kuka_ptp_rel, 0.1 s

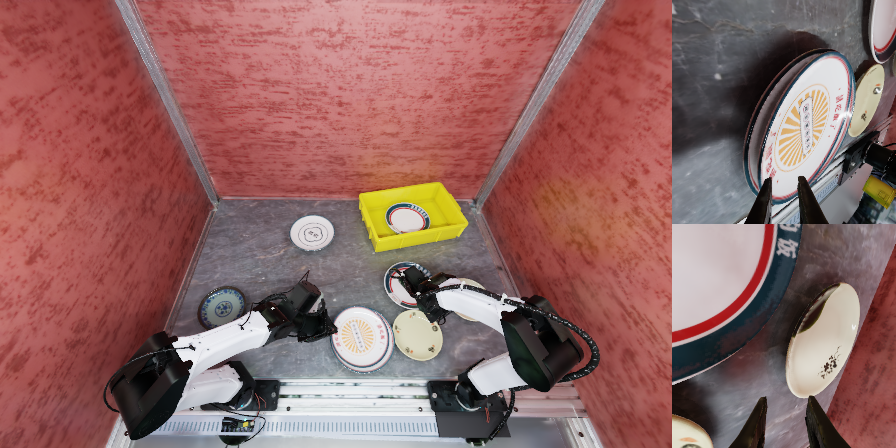R joints 30 86 43 -51 39 7, 235 -296 57, 27 -58 -77, 32 -70 64, 26. L joints -44 68 30 -18 22 -58, 152 64 71, 9 -63 -77, 7 -77 64, 19. Camera -121 59 889, 64 -1 -77, 0 -100 1

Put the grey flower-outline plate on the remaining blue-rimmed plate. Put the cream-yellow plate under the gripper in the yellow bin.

R: GRIP(27.5)
L: PTP_REL {A1 0.56, A2 1.13, A3 0.31, A4 2.05, A5 -1.02, A6 -1.13}
L: GRIP(19.7)
